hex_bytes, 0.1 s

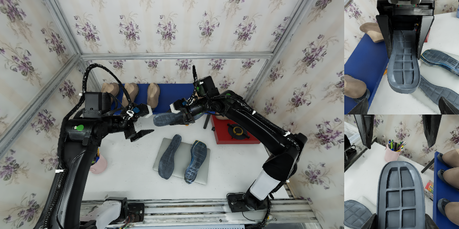R -2 458 368, -89 45 -10, -28 -36 89, 52. L -91 423 323, 74 48 47, 33 35 -88, 82. Camera 789, 1 76 65, 100 -1 0

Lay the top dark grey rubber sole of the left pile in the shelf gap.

800800800800800800E1980080080080080080024B
